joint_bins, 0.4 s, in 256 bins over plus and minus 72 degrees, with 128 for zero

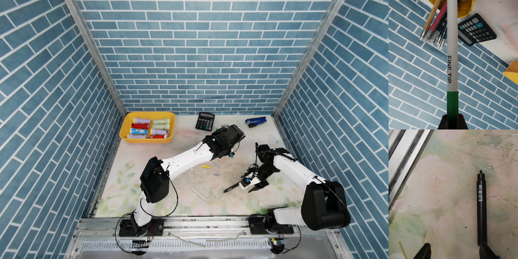R joints 6 79 49 -70 -27 -114, 160 -210 84, -21 44 -87, 89 45 1, 47. L joints -57 115 107 -35 -46 110, 385 -69 246, 88 -3 -47, -25 82 -51, 10. Camera -126 64 883, 64 -1 -77, -2 -100 0

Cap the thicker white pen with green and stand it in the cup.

128 128 128 128 128 128 130 126 138 134 128 128 128 0
